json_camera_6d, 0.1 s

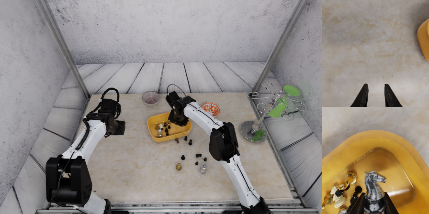R 96 89 1020, -1 41 91, 93 33 -14, 29. L -214 118 885, 4 28 96, 100 5 -5, 23. Camera 887, -1 -66 -76
{"right": {"position": [0.096, 0.089, 1.020], "rotation": [0.358, -0.852, 0.382, 0.934, 0.329, -0.141], "gripper": 0.029}, "left": {"position": [-0.214, 0.118, 0.885], "rotation": [0.061, -0.959, 0.277, 0.997, 0.048, -0.052], "gripper": 0.023}}

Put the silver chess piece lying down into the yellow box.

{"right": {"position": [0.094, 0.098, 1.048], "rotation": [0.348, -0.867, 0.356, 0.937, 0.332, -0.107], "gripper": 0.000}, "left": {"position": [-0.214, 0.118, 0.885], "rotation": [0.061, -0.959, 0.275, 0.997, 0.048, -0.052], "gripper": 0.024}}
